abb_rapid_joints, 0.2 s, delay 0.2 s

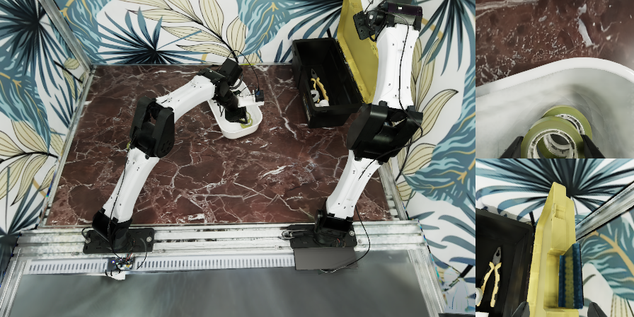R joints -14 112 129 -49 0 -35, 531 -435 360, 80 -21 -56, 11 -87 49, 44. L joints -36 146 130 -51 22 48, 434 -84 42, 6 -50 -86, -100 -5 -5, 45. Camera -174 -34 842, 47 -2 -88, -3 -100 1
T_ROB_R: MoveAbsJ [-14.0,112.2,129.3,-49.4,0.5,-35.2], vmax, fine, tool0;
T_ROB_R: g_MoveTo 44.4;
T_ROB_L: MoveAbsJ [-36.2,146.0,129.8,-50.9,21.5,47.5], vmax, fine, tool0;
T_ROB_L: g_MoveTo 45.5;

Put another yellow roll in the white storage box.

T_ROB_R: MoveAbsJ [-14.4,112.5,130.1,-47.8,1.1,-34.9], vmax, fine, tool0;
T_ROB_R: g_MoveTo 44.2;
T_ROB_L: MoveAbsJ [-36.7,146.7,131.0,-52.2,23.6,47.8], vmax, fine, tool0;
T_ROB_L: g_MoveTo 33.6;
